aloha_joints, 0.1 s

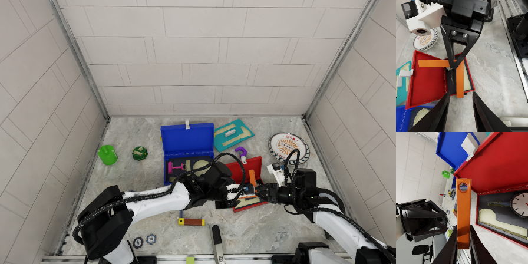R joints 1 61 23 -9 -57 23, 231 -161 125, 35 84 -41, 24 -50 -83, 18. L joints -56 92 59 -10 12 34, 208 -86 142, 20 -71 -67, -96 -2 -28, 39. Camera -122 66 886, 65 -1 -76, -1 -100 1
[-0.973, 1.604, 1.024, -0.170, 0.215, 0.585, 0.43, 0.025, 1.066, 0.393, -0.155, -0.990, 0.405, 0.20]

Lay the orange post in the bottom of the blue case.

[-0.978, 1.677, 1.040, -0.083, 0.216, 0.576, 0.55, 0.025, 1.066, 0.393, -0.155, -0.990, 0.405, 0.13]
